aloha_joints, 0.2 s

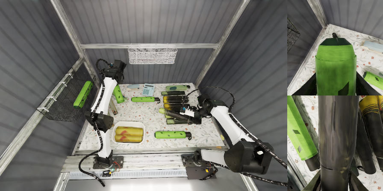R joints -6 77 63 -70 -14 -72, 243 -285 133, 11 24 -96, 93 -38 1, 41. L joints -13 121 141 -75 -32 -26, 495 283 306, 59 42 -69, 44 -88 -16, 53. Camera -53 57 795, 63 -1 -77, -2 -100 -1
[-0.228, 2.107, 2.459, -1.315, -0.563, -0.450, 0.58, -0.097, 1.350, 1.105, -1.215, -0.241, -1.253, 0.45]

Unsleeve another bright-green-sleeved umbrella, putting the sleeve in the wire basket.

[-0.217, 2.035, 2.493, -1.393, -0.623, -0.257, 0.13, -0.178, 1.418, 1.109, -1.304, -0.286, -1.443, 0.00]
